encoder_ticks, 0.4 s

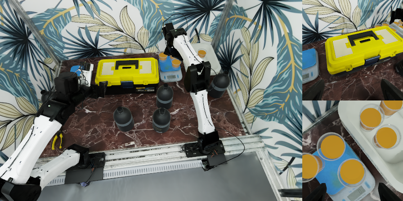R joints 12 140 144 -73 22 46, 545 -247 141, 37 -28 -88, -60 -80 1, 78. L joints -24 50 52 -29 -1 0, 289 184 279, 82 -33 -47, -38 -93 0, 86. Camera -181 -28 852, 51 -4 -86, -10 -99 -2
2181,3644,3684,1212,2294,2567,78,1777,2618,2641,1721,2032,2043,86

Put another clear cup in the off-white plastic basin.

2172,3632,3574,1314,2289,2557,84,1777,2618,2641,1721,2032,2043,86
